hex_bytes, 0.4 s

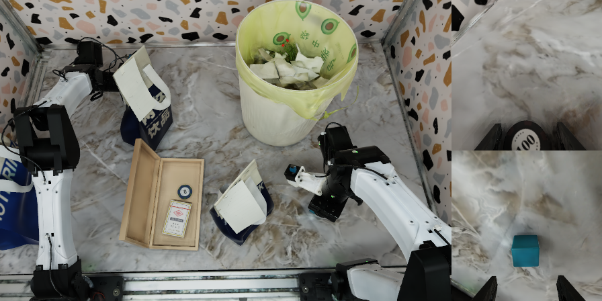R 235 783 218, 2 100 -1, 53 0 85, 58. L -243 831 609, 76 56 34, 40 1 -92, 52. Camera 843, -1 91 42, 100 1 0

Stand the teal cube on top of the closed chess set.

82E8009268057FB7E85E580A7F6806800800800712
